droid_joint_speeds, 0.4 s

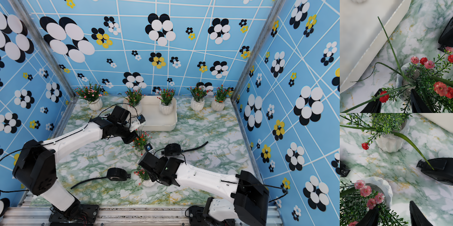R joints 65 78 51 -37 19 26, 186 -48 110, 47 23 -85, 54 -84 7, 42. L joints -29 97 70 -33 10 22, 348 73 115, 33 -39 -86, -81 -59 -4, 41. Camera -101 -96 873, 62 -1 -78, 2 -100 3

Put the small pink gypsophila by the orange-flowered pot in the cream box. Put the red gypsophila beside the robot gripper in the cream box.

[-0.02, 0.09, -0.12, 0.23, 0.00, -0.02, 0.54, -0.01, 0.09, -0.09, 0.18, -0.01, -0.01, 0.55]
